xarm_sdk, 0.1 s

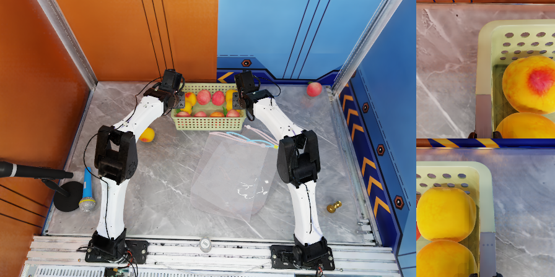R 571 -126 114, 64 0 -77, 2 -100 1, 11. L 569 158 112, 63 1 -78, 2 -100 0, 11. Camera -99 -11 933, 51 3 -86, 3 -100 -1
right.set_servo_cartesian([571.1, -125.6, 113.9, 179.2, -39.6, 1.5])
right.set_gripper_position(104)
left.set_servo_cartesian([569.3, 157.6, 111.6, -179.8, -39.1, 0.9])
left.set_gripper_position(104)

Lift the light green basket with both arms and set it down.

right.set_servo_cartesian([525.5, -125.7, 140.0, 179.3, -28.1, 2.8])
right.set_gripper_position(5)
left.set_servo_cartesian([517.7, 159.8, 137.2, -179.8, -27.5, 2.5])
left.set_gripper_position(0)
